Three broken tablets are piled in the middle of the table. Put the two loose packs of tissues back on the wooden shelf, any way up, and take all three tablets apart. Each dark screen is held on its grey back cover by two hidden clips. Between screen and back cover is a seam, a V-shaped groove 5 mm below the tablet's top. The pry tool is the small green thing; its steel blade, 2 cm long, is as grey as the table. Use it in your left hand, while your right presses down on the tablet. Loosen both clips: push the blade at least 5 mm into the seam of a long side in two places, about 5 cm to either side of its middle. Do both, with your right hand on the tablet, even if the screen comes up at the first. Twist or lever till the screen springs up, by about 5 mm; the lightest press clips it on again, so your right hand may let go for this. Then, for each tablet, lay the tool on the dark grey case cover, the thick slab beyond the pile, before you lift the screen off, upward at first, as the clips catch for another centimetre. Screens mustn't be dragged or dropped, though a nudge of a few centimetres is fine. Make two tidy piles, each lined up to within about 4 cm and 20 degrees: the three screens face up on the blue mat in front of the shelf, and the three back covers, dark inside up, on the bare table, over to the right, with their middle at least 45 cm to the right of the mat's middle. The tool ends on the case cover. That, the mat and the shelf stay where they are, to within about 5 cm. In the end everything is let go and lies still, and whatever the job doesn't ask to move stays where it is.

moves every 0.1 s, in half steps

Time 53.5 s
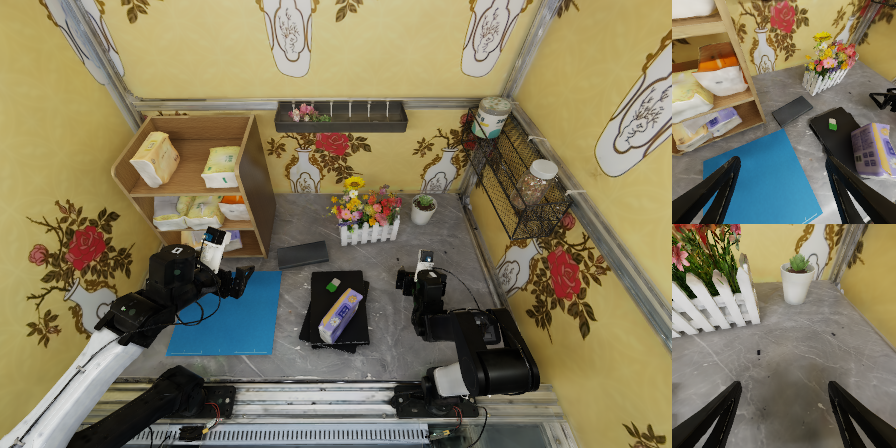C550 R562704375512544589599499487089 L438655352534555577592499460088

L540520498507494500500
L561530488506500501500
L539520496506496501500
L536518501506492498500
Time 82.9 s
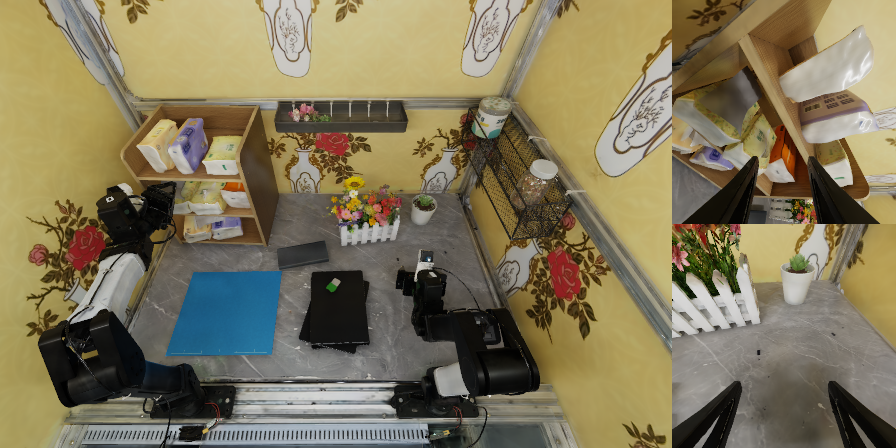C550 R562704375512544589599499487089 L386642403507518598540409513050

L502484506524496448500
L502490509522496449500
L502490506518498460500
L502490506518498460500
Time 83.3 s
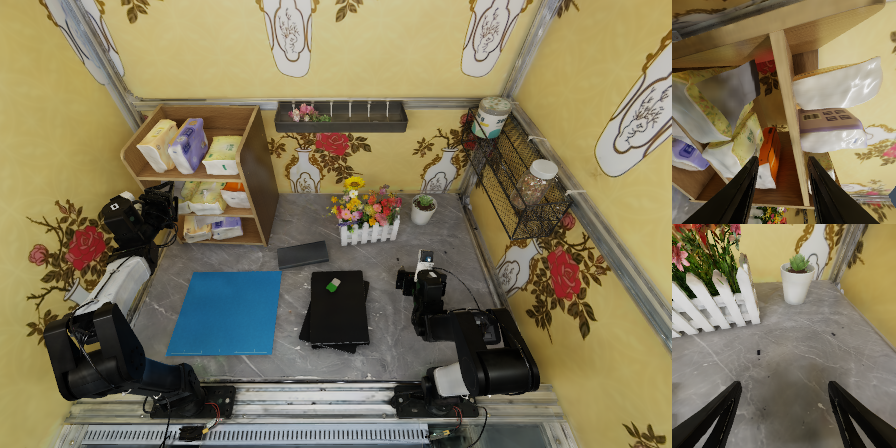C550 R562704375512544589599499487089 L385644404507510599519402509050

L502490506518496460500
L504494505516498464500
L504494502512498476500
L503488498511500487500
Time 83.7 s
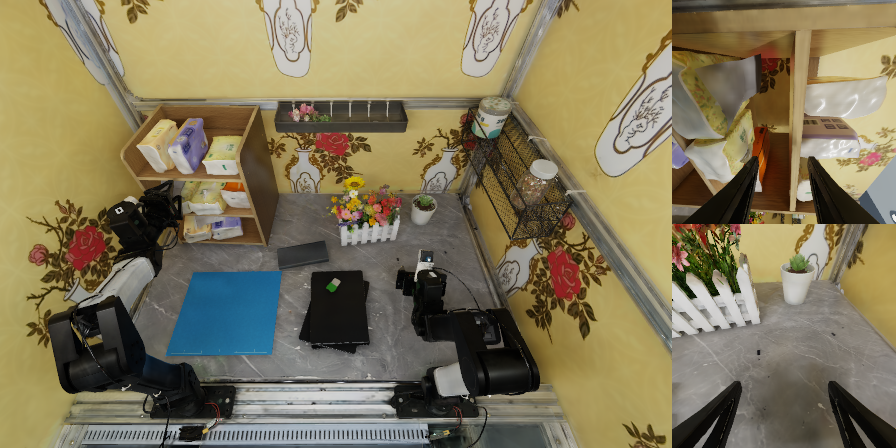C550 R562704375512544589599499487089 L386644406507504600501400504050

L502486493508500494500
L502490493506500498500
L502494493
L504496495
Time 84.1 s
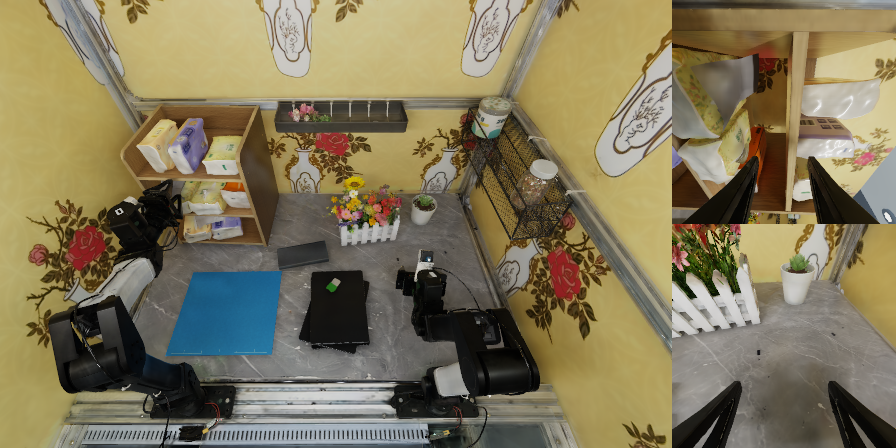C550 R562704375512544589599499487089 L386644406507502600499400502050

L502494496
L502492496
L502492496
L502494496
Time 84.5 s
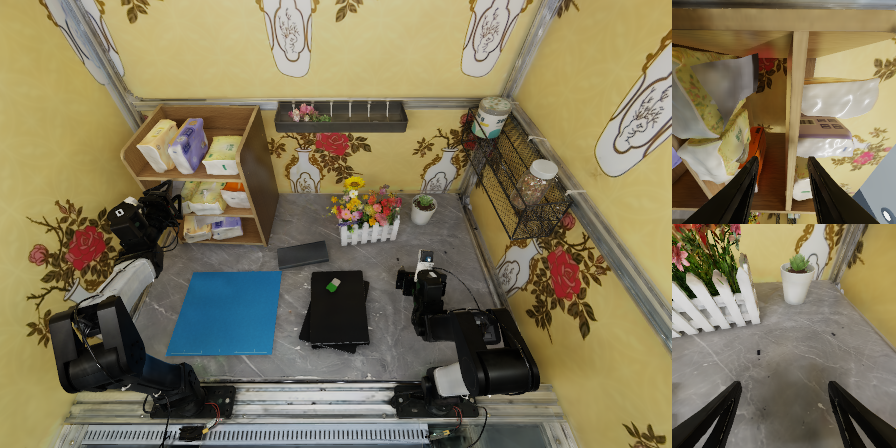C550 R562704375512544589599499487089 L386643406507501600499400502050

L502494496
L500492497
L500494497
hold
hold
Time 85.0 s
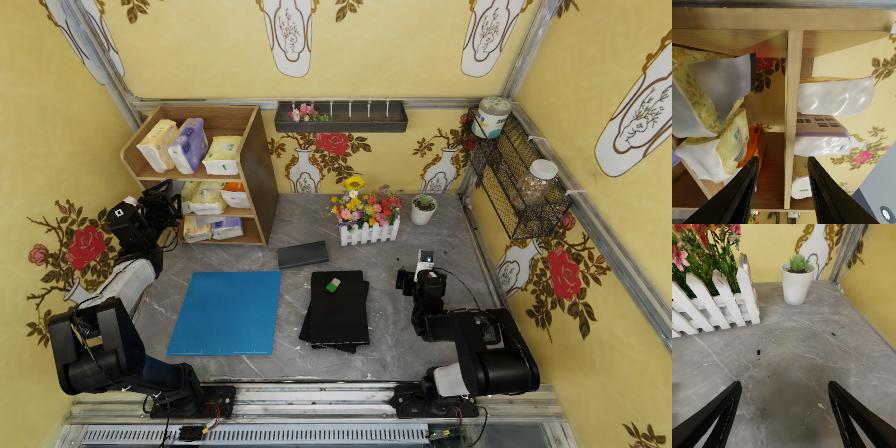C550 R562704375512544589599499487089 L386643405507501600499400501050

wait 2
L501494519
L503490538
L502488550
L498496558
L496512555
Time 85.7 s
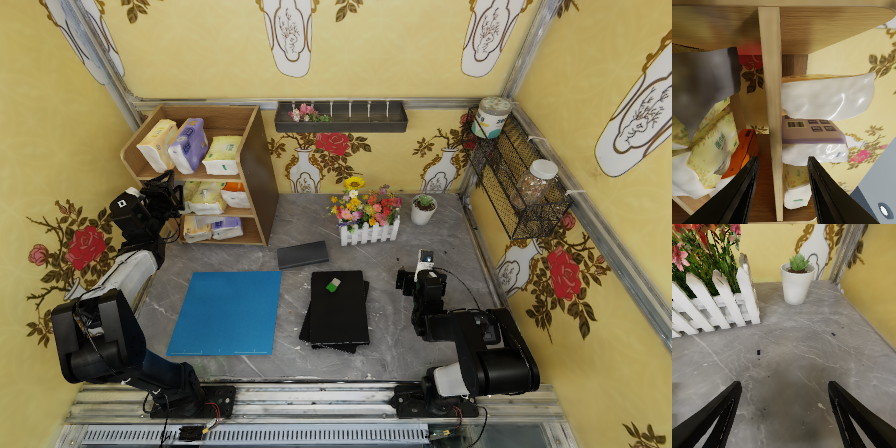C550 R562704375512544589599499487089 L387639411507498600500400498050

L495518554493498498500
L496516538494498499460
L495514526494498499460
L495512516496498498469
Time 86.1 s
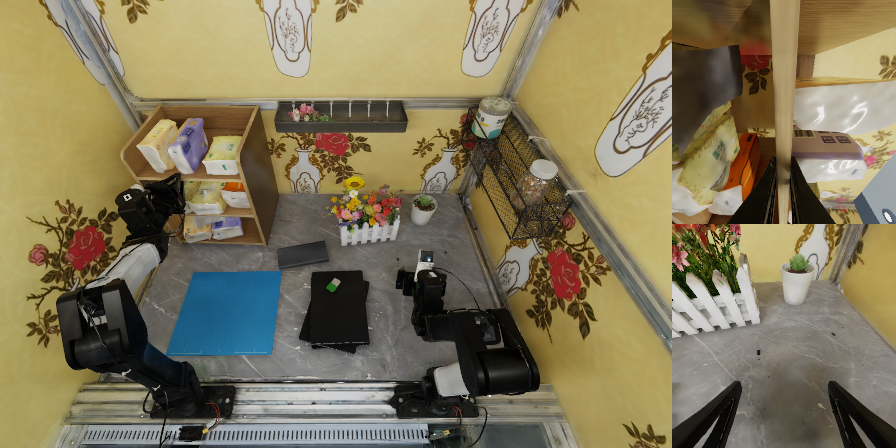C550 R562704375512544589599499487089 L387641415507501600500400501012

L495504514500500500489
L495504514499500498490
L495504514499500498490
L495504514
L496500508
L497498502
L498496497
L497494492
L498494484
L499494478499498498490
L502494472
L503494463499496498490
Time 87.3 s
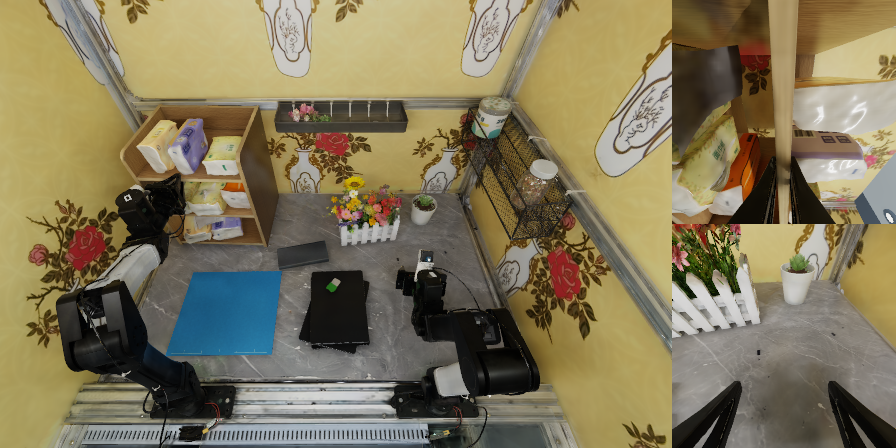C550 R562704375512544589599499487089 L387641415506501600500400501012

L503494460
L502492459499496498490
L502492462
L502492462499496498490
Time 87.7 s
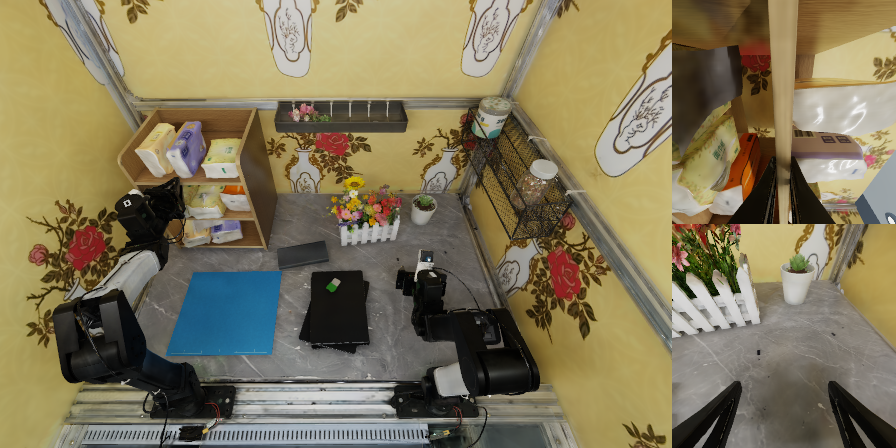C550 R562704375512544589599499487089 L388641410504501600500400501012

L502492462
L503492460
L502490462499496498490
L503490463
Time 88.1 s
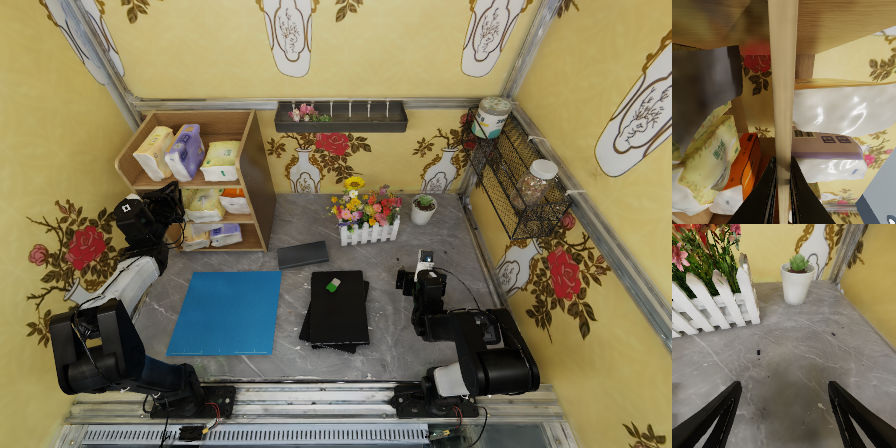C550 R562704375512544589599499487089 L388641406502501600500400501012

L502490469
L502490469
L504490468
L504490468499498498490
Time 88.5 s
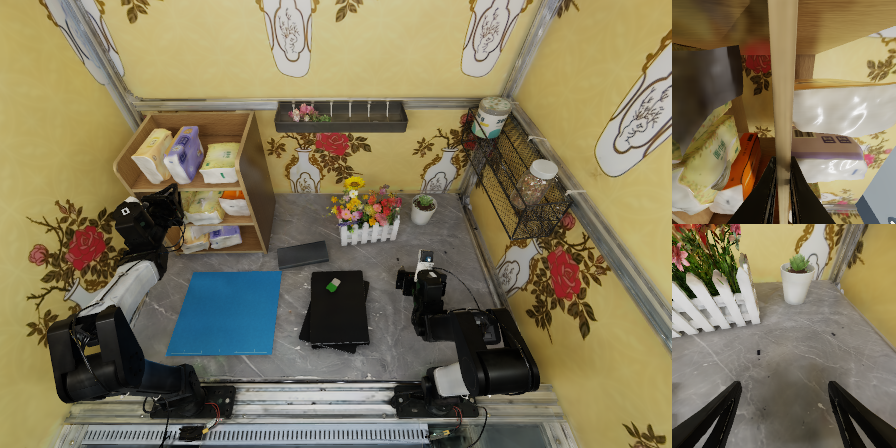C550 R562704375512544589599499487089 L388641404501501600500400501012

L503490473
L500490480
L500490483
L501488484
L501488484
L501490484
L501488484
L501488484
L501488484
L501488484
L501488484
L503488483
L503490483
L501490484
L501488484
L500492490
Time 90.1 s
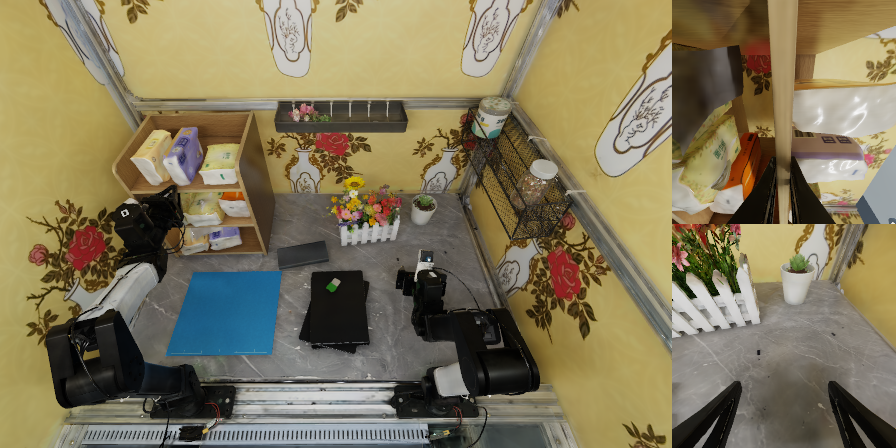C550 R562704375512544589599499487089 L388641403500501600500400501012

L499496496
L498500501
L499502506
L499502506502500499540
L499502506502500499540
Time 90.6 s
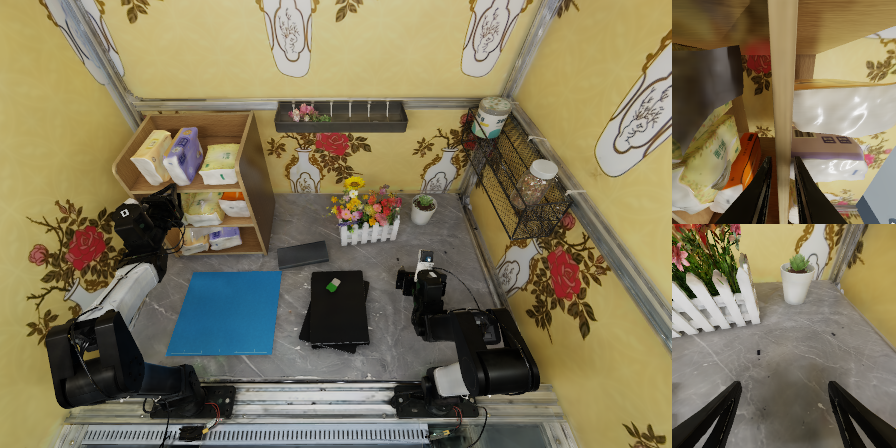C550 R562704375512544589599499487089 L388641403500502600500400502036

L496502505502500499529
L494502505
L494502505
L498502504
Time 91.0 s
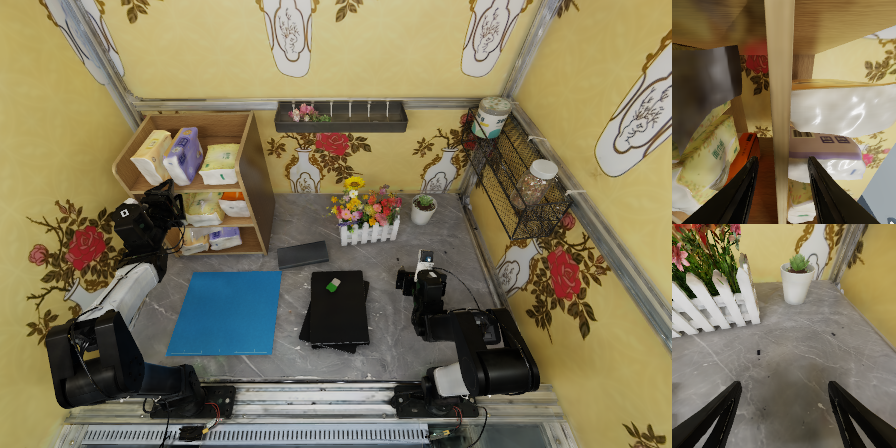C550 R562704375512544589599499487089 L388640403500501600500400501051

L499504506
R492498493495486496500 L499508478
R487498485490470490500 L498508450
R477496479485458486500 L500510423
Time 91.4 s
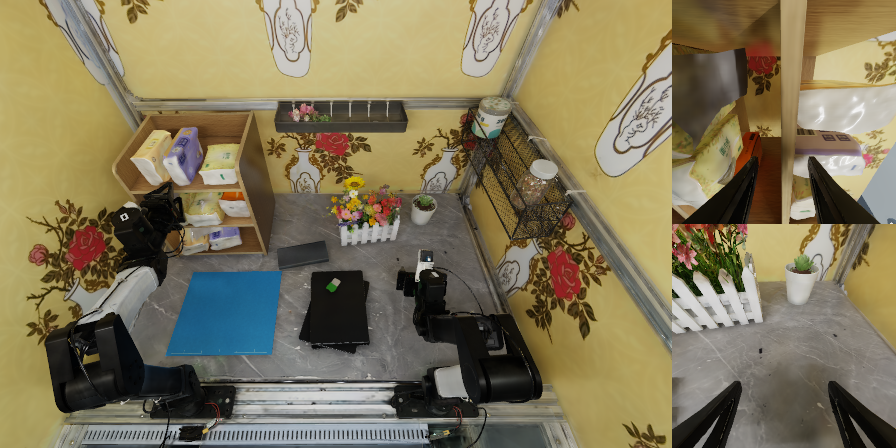C550 R562703374508544589600497492089 L388642399499501600500400501051

R472500476481450484500 L504498410
R464508472478444484500 L524502421498510507500
R463510473475442483500 L538522433492516513500
R460508472475440483500 L559546455485524526500
